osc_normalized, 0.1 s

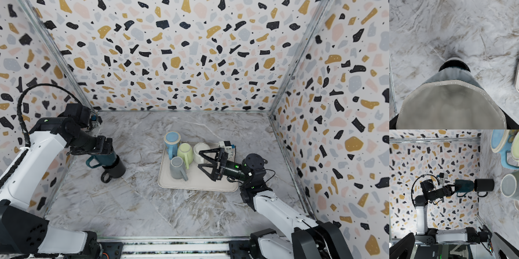R 263 -96 228, 34 94 0, -1 0 -100, 94. L 325 309 200, 31 0 -95, 1 -100 0, 84. Camera -59 -55 792, 64 -2 -77, -1 -100 2

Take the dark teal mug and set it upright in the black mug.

[0.000, 0.000, 0.000, 0.000, 0.000, 0.000, -1.00, 0.002, 0.000, -0.025, 0.000, 0.005, 0.000, 0.10]
